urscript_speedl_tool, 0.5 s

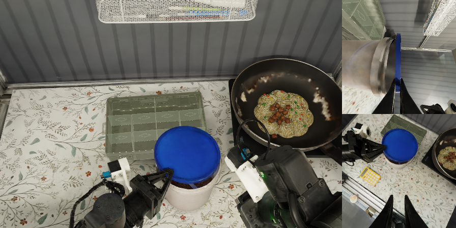R 132 627 232, -32 84 45, 82 0 58, 22. L -17 726 327, 66 12 74, 8 -99 10, 9. Camera 921, -1 83 56, 100 1 0

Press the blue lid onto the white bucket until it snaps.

speedl(in_tool([0.000, 0.000, 0.000, 0.00, 0.00, 0.00]), a=5) # right
rq_move(196) # right
speedl(in_tool([0.000, -0.018, -0.001, 0.00, -0.01, 0.00]), a=5) # left
rq_move(255) # left
